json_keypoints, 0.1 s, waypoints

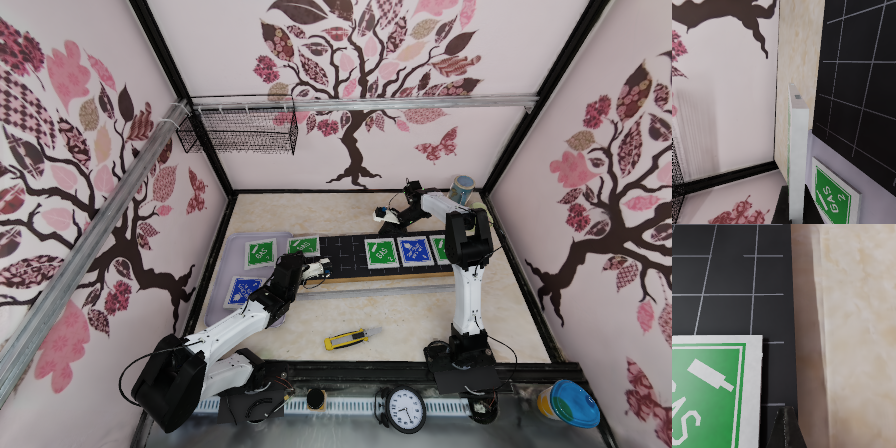R 439 -155 63, 4 70 -71, 100 -5 1, 0. L 318 147 155, 89 -16 -42, -42 0 -91, 5. Camera -148 54 902, 61 -4 -79, -10 -99 -3
{"right": {"points": [433.8, -238.6, 149.1, 428.6, -154.2, 63.4, 448.6, -155.2, 63.5]}, "left": {"points": [210.4, 166.2, 205.1, 312.2, 146.8, 143.4, 323.0, 146.7, 166.5]}}

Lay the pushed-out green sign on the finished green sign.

{"right": {"points": [434.6, -239.0, 149.4, 429.4, -154.5, 63.8, 449.4, -155.5, 63.9]}, "left": {"points": [251.8, 262.7, 196.8, 355.2, 243.8, 138.1, 363.6, 243.7, 156.2]}}
